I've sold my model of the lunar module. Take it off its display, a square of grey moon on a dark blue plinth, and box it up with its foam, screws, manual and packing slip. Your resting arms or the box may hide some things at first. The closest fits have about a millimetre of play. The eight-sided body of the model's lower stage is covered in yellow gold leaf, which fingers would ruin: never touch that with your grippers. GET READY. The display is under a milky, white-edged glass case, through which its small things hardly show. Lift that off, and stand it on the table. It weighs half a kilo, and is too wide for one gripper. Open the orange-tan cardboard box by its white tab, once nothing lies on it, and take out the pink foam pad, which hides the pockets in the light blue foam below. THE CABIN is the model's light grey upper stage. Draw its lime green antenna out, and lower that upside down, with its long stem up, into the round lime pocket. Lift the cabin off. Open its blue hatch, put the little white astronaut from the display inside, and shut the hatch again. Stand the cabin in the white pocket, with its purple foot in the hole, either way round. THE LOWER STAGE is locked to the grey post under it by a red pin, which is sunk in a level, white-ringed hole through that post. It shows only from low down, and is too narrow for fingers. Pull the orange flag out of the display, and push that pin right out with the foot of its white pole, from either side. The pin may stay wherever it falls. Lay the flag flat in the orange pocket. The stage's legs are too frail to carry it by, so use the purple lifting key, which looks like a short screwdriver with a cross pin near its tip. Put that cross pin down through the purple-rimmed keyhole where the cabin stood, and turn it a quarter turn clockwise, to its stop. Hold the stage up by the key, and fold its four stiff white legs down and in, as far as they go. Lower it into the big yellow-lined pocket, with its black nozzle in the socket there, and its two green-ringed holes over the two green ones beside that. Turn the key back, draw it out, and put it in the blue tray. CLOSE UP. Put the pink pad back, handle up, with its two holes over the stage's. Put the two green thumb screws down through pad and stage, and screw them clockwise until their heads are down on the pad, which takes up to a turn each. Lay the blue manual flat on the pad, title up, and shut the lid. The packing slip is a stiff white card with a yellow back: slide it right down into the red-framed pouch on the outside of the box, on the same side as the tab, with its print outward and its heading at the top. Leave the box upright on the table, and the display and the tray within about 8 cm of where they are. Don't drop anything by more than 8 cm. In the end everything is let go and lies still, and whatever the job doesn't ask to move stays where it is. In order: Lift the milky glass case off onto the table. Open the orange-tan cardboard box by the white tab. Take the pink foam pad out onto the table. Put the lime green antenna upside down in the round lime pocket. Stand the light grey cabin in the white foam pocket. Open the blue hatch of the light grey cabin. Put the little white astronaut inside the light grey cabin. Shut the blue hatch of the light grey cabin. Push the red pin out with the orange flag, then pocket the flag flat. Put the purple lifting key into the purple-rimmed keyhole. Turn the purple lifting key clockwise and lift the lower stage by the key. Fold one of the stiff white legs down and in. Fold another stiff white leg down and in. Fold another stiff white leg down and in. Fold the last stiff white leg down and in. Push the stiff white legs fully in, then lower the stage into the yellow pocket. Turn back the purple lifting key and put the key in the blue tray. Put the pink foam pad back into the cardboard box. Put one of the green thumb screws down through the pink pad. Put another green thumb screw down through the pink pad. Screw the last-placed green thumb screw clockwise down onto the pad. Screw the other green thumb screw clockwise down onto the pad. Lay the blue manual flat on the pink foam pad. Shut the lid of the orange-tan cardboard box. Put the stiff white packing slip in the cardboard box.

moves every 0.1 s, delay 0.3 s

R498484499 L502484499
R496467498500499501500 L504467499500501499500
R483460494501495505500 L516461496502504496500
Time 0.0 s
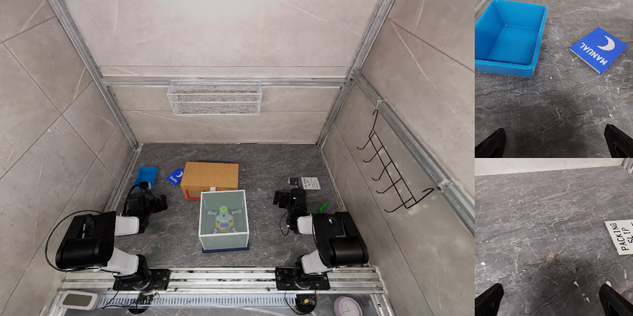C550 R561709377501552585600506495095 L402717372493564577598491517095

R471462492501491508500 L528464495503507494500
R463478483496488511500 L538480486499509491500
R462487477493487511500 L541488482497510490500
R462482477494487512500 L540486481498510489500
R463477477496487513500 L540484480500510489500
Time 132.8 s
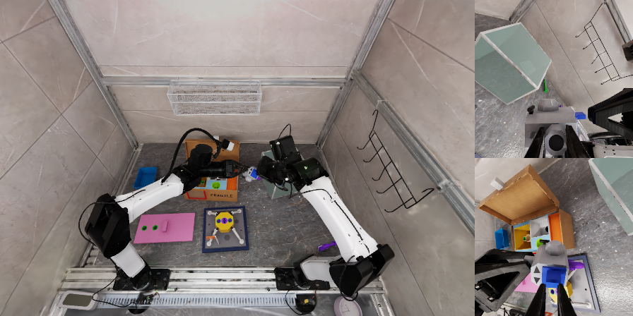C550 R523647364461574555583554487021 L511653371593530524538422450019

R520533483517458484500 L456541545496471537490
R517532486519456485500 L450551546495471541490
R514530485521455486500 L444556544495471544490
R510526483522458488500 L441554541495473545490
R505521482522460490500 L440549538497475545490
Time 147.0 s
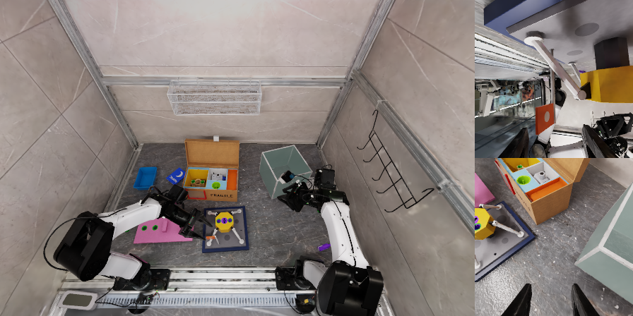C550 R546676354439565546561501579039 L475697322584545470536495593051

L507505499497500496495
L508505498498500495495
L508506498498500495500
L505504499498499497500
L503502501
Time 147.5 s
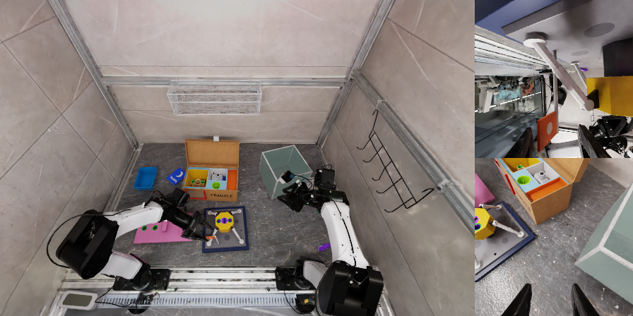C550 R546676354439565546561501579039 L477699320586541469536495593042

L501501501
hold
L500502499
hold
hold
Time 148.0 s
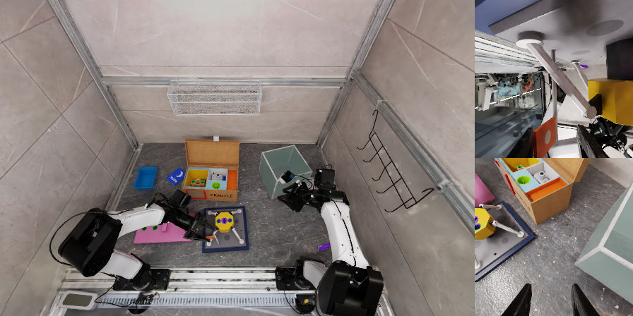C550 R546676354439565546561501579039 L479700320587537468536495593041

hold
hold
hold
hold
L500501500500500500460
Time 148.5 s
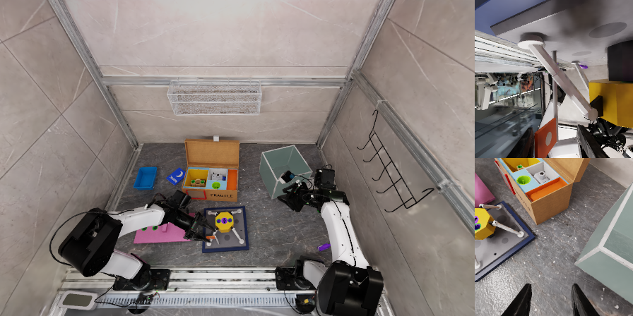C550 R546676354439565546561501579039 L479700320587537469535496593041

L500501500500500500460
L500501500500500500483
hold
hold
hold
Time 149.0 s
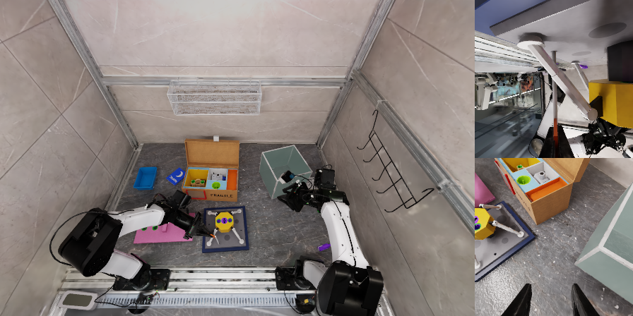C550 R546676354439565546561501579039 L479700320587537469535496593002

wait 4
L499494500
L498488500
L498482500
L497477501
L499473497504501500499
L500473494508502500499
L504471488517505500499
L508470485526506501499
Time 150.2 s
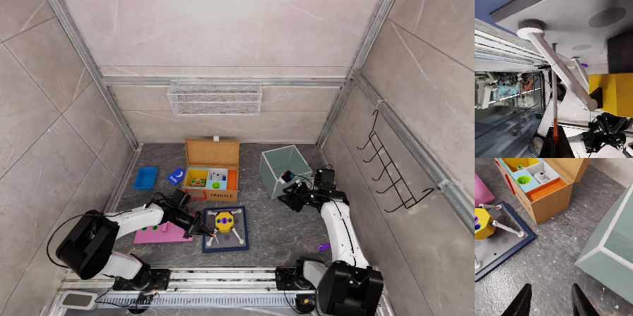C550 R546676354439565546561501579039 L479697320587537468536496593002

L511472483535506502499
L512474484541505502499
L515488488544501505499
L517501494545498507499
L520522500546494510499
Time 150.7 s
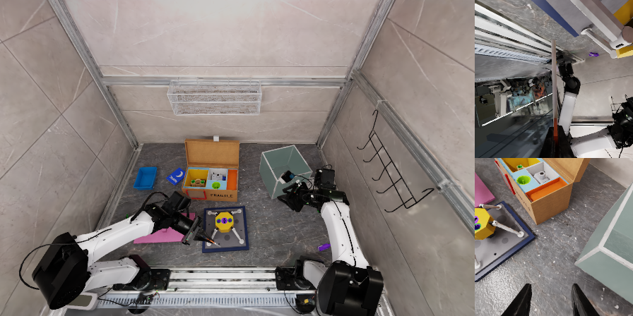C550 R546676354439565546561501579039 L481687310584543467546475585002

L521535507547491512499
L522538509549490511499
L524532511551489507499
L525521514552487502499
L526510516553486497499
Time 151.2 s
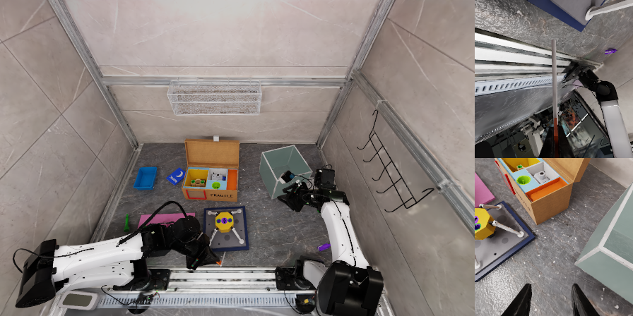C550 R546676354439565546561501579039 L488695296573566483562446556002

L524504528551480494499
L522501537549476492499
L515499545543474491499
L509495545538474491499
L503489548534474491499
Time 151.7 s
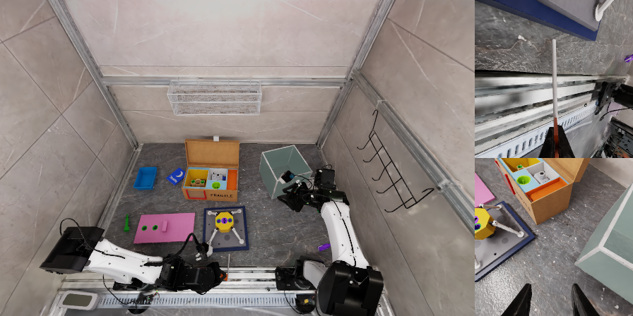C550 R546676354439565546561501579039 L493713289562575522572434520002

L497487553533473492499
L493485556530474494499
L488484556529475495499
L485481557526478497499
L483480560524479498499
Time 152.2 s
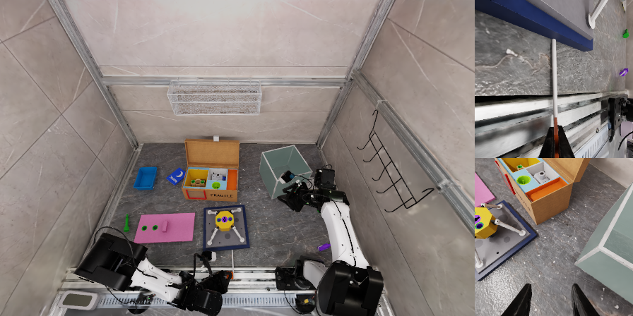C550 R546676354439565546561501579039 L498720292561563547568428508002

L481480557522480500499
L480481553522480501499
L480482547521481502499
L479482544520482502499
L479482544520482502499
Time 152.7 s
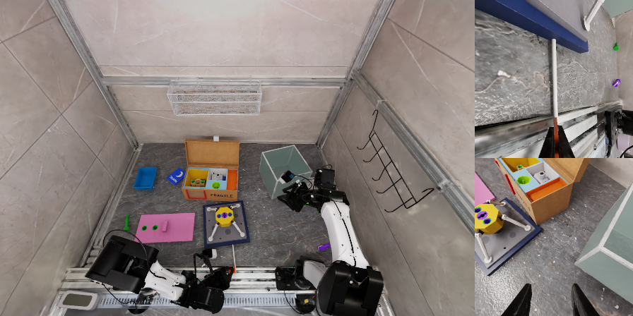C550 R546676354439565546561501579039 L499721297562558554565424507002

L479482544520482502499
L480482544520482502499
L480482544520482502499
L482485537517484502499
L485488529514487502499
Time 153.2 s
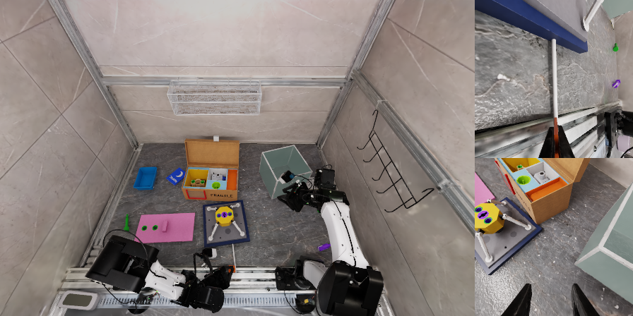C550 R546676354439565546561501579039 L499721297562557554565424507002

L488490523512489501499
L491492516509491501499
L494495509506494501499
L497497502503496500499
L500495498502498499499
L502495494501499499499
L503492494
L503489494
L502486497
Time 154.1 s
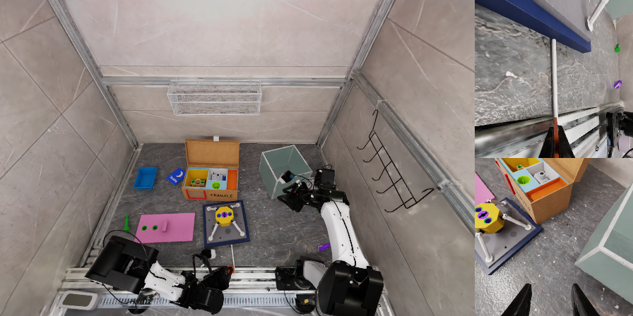C550 R546676354439565546561501579039 L498721296561558554565424508002

L502482498
L502478503502498499499
L505474506503498498499
L506471507503498496499
L507470508503498496499
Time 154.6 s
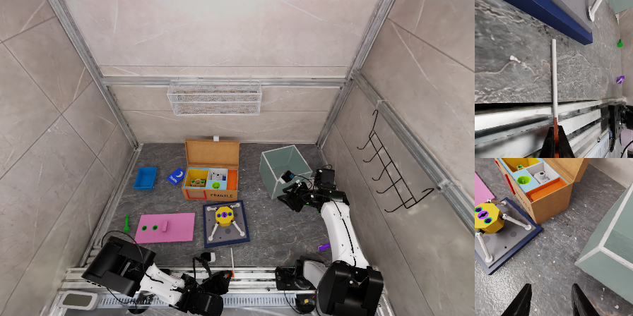C550 R546676354439565546561501579039 L498721293560560552567426508002

L506473511504497497499
L506475515505495497499
L505482522508492498499
L504487527511489498499
L503489531513487498499
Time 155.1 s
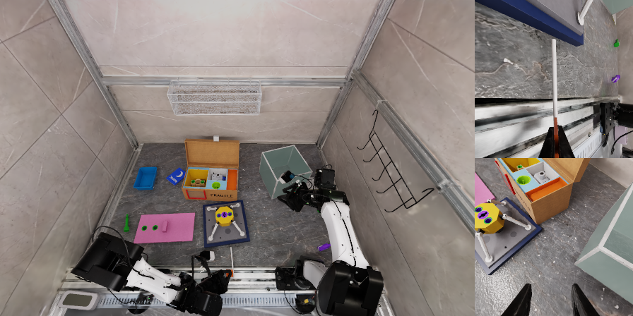C550 R546676354439565546561501579039 L497716293561561551567426509002

L502491534515485498499
L503489536516484497499
L504488536516483496499
L501488538515484496499
L495489542515483498499
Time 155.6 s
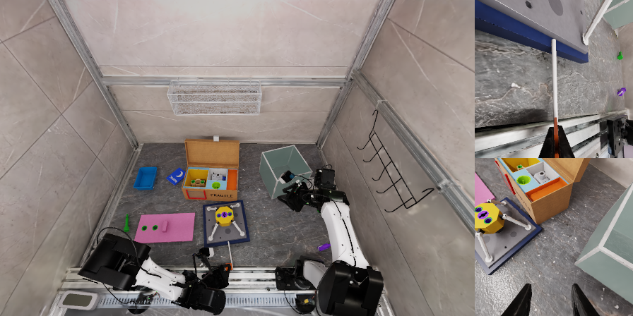C550 R546676354439565546561501579039 L496718299554559560569428510002

L491488542514484499499
L487489544514484501499
L484489546514485502499
L482490548514485503499
L479491550514485505499
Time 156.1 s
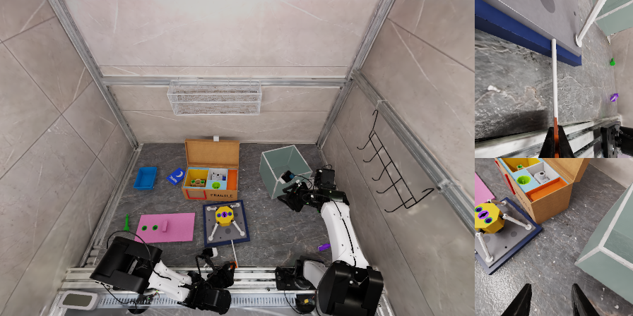C550 R546676354439565546561501579039 L501718300555554563563423511002

L477492552515484506499
L475493554515484506499
L474495552514484507499
L486494524510492505499
L492495512507496504499
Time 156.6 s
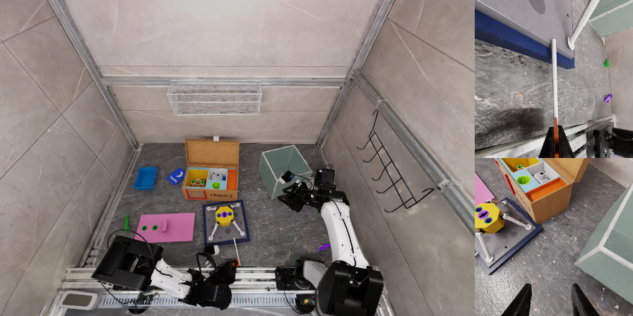C550 R546676354439565546561501579039 L501717306554552566561422511002

L493495510507496503499
L493495510507496503499
L493494510507496503499
L494494509506497503499
L496494507505497501499
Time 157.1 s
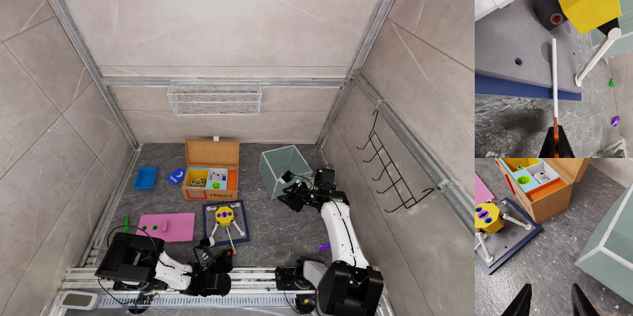C550 R546676354439565546561501579039 L497717313548550572563423512002

L498495506503498500499
L500496503
L501497502
L502498500
L502498499
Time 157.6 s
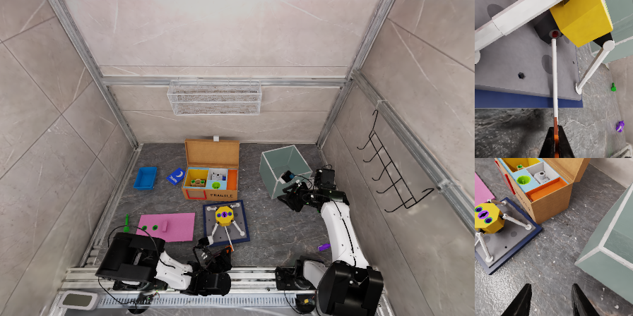C550 R546676354439565546561501579039 L495716315544548576565425509002

L502498499
L502498499
L502498499
L502498499
L502499499
L501499499
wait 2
L501499501
L502500503500499499499
L502500505
L502501506
L502502505
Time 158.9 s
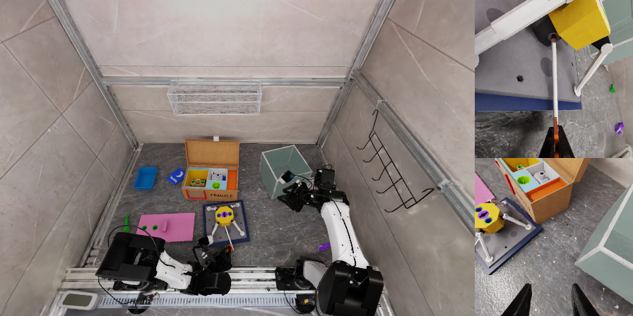C550 R546676354439565546561501579039 L495716316544547577565424509002

L502503503501500501499
L503504502
L502506503
L502507503
L502507504
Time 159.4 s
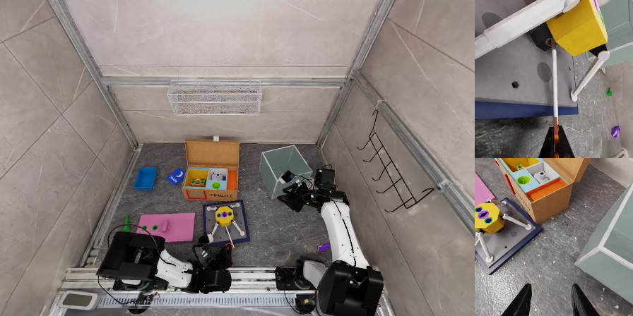C550 R546676354439565546561501579039 L496715317544546577563423510002

L499505504499502502499
L496503504497504502499
L494501503496505502499
L492499503495506502499
L491499504496506502499
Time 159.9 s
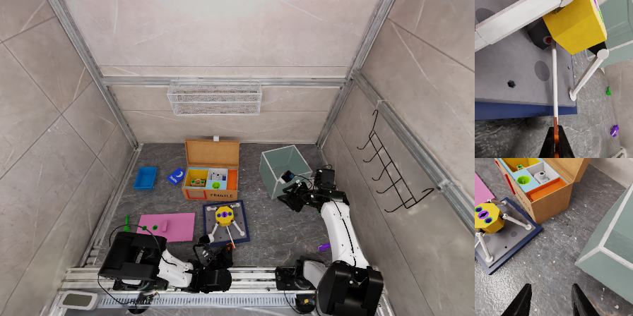C550 R546676354439565546561501579039 L497715318545545577562422509002

L491499504496506502499
L493501505498503502499
L495502505
L496503506501500503499
L496503506
